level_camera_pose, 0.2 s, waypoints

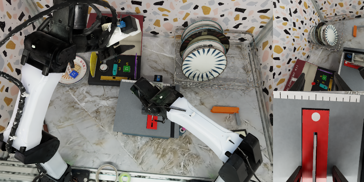R 82 748 287, 5 94 34, 99 -1 -10, 50. L -19 444 379, 75 48 46, 25 44 -86, 48. Camera 887, 1 90 43, 100 -1 0
R521687322505594534599499490050 L495611345575548546525544414048

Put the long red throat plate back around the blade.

R520687322502594534599501490047
